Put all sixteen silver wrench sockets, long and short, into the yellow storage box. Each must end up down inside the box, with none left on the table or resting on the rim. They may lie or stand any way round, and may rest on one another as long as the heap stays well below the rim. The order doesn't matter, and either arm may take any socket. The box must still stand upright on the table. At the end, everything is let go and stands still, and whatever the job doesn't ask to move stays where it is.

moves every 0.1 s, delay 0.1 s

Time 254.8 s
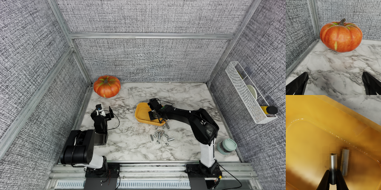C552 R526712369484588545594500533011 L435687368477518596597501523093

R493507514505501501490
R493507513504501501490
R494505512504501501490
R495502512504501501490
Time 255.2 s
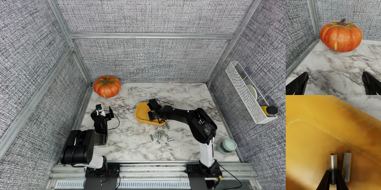C552 R526714370484588546594500533011 L435687368477518596597501523093

R495500511504501501490
R495500511504501501490
R496500511504501501490
R496501510504501501490
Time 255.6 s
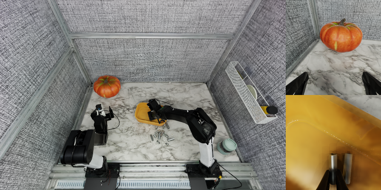C552 R525714370484587546594500533011 L435687368477518596597501523093

R497500509503501500490
R498500506
R499499504
hold
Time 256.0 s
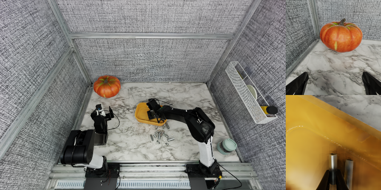C552 R524715373484586549595499532011 L435687368477518596597501523093

hold
hold
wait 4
R498493501500500500524
R497484503500499500524
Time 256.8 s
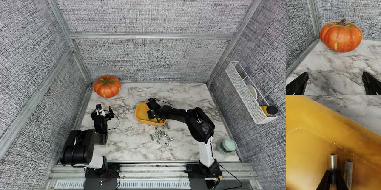C552 R524714373484586549595499532014 L435687368477518596597501523093

R498470498498496499518
R503461491496494498500
R511458476494490496500
R518454465493487496500
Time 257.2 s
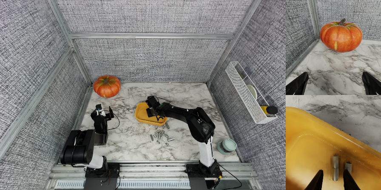C552 R523707373484587547594498535034 L435687368477518596597501523093

R522456459493486496500
R525465455493485496500
R523484461492488495500
R524494458491488494500
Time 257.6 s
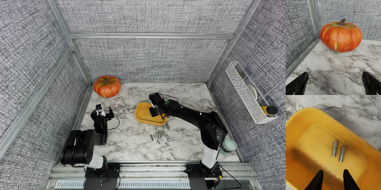C552 R527694365480588544590498544034 L435687368477518596597501523093

R525496457491487494500
R523495461492488495500
R523491459493487497500
R523491458493486497500
